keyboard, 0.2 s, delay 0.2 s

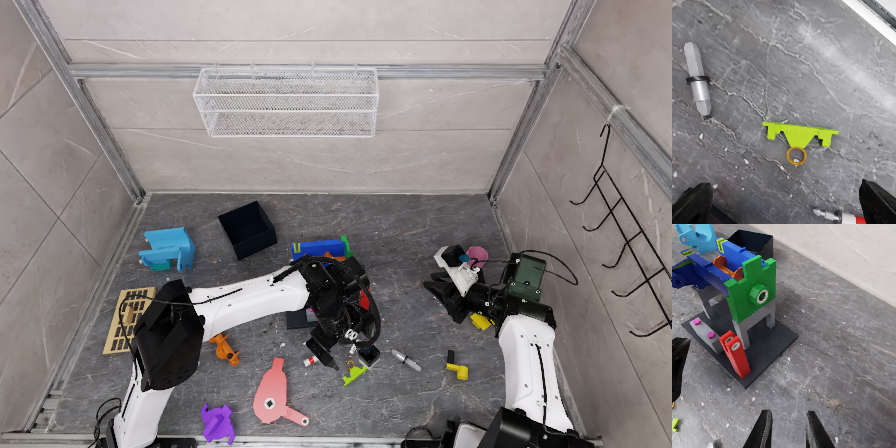R 204 674 410, -63 46 62, 69 -4 73, 22. L 31 788 312, 35 91 -24, -74 11 -66, 94. Camera 873, 0 76 65, 100 0 0

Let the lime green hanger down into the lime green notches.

R> d3 s2 j2 x1 L> d5 f3 s1 e1 j1
